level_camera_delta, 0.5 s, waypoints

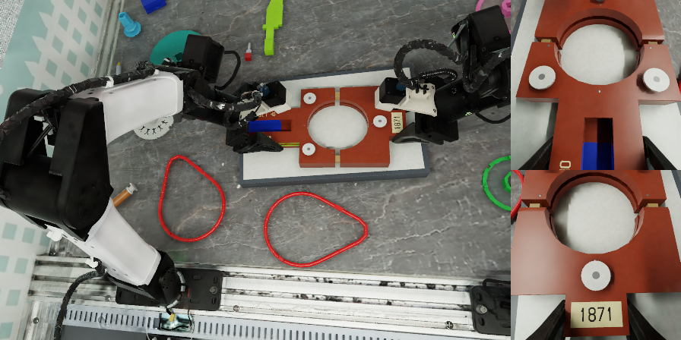R 129 664 297, -64 76 5, 8 0 100, 50. L -93 665 311, 72 69 -5, -6 -2 -100, 72. Camera 712, -19 93 32, 98 20 0

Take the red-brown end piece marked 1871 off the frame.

R520499498499501500498 L500500500500500500459
